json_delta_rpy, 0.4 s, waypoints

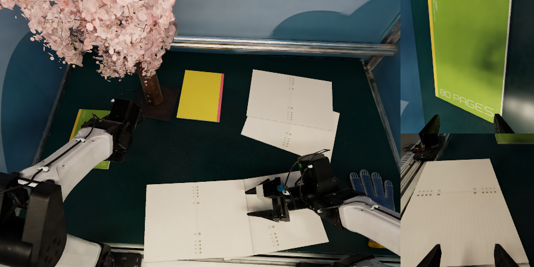R 172 -81 69, -6 90 -43, 100 6 -2, 55. L 308 359 72, 24 56 -79, -2 -81 -58, 55. Camera 5 54 781, 46 2 -89, 5 -100 1

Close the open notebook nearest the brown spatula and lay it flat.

{"right": {"position": {"x": 2.5, "y": 17.0, "z": -5.3}, "rotation": {"roll": 0.8, "pitch": -2.1, "yaw": 1.9}}, "left": {"position": {"x": -15.9, "y": -18.9, "z": -5.6}, "rotation": {"roll": -6.2, "pitch": 1.3, "yaw": 0.5}}}
